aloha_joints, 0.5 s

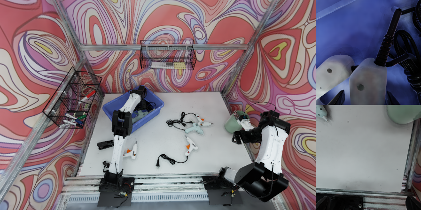R joints -37 70 72 -84 -8 -42, 181 -412 196, 20 2 -98, 8 -100 0, 93. L joints -14 141 128 -65 -11 -28, 517 213 50, 23 15 -96, 28 -96 -9, 52. Camera -120 65 886, 63 -1 -77, -2 -100 0
[-0.242, 2.460, 2.232, -1.138, -0.197, -0.481, 0.56, -0.649, 1.230, 1.264, -1.459, -0.138, -0.727, 1.00]

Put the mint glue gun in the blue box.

[-0.336, 2.259, 2.432, -1.426, -0.201, -0.508, 0.64, -0.649, 1.230, 1.264, -1.459, -0.138, -0.727, 1.00]
